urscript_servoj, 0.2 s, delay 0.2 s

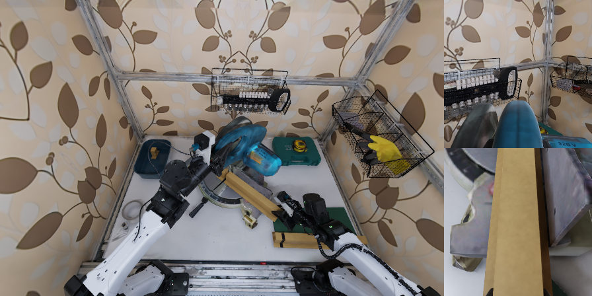R joints 19 53 26 -16 -21 -19, 239 -155 115, 52 57 -63, 74 -68 0, 30. L joints -33 64 64 11 9 -2, 306 73 466, 72 -67 20, -68 -73 0, 30. Camera -92 96 909, 65 -2 -76, -1 -100 2
servoj([0.3346, 0.9250, 0.4560, -0.2810, -0.3720, -0.3326]) # right
rq_move(175) # right
servoj([-0.5763, 1.1160, 1.1166, 0.1968, 0.1647, -0.0367]) # left
rq_move(174) # left

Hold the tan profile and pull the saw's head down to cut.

servoj([0.3471, 0.9283, 0.4605, -0.2940, -0.3554, -0.3212]) # right
rq_move(230) # right
servoj([-0.6033, 1.3451, 1.5928, -0.2564, 0.1396, -0.0049]) # left
rq_move(201) # left
